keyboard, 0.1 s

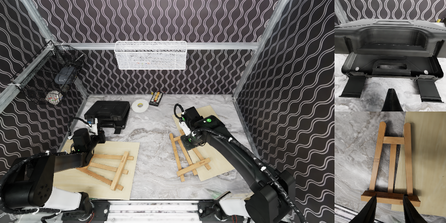R 105 639 316, -11 97 23, 91 0 42, 39. L -387 723 443, 0 45 89, 100 -2 1, 0. Camera 800, 0 78 63, 100 0 0

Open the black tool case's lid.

L> a1 f1
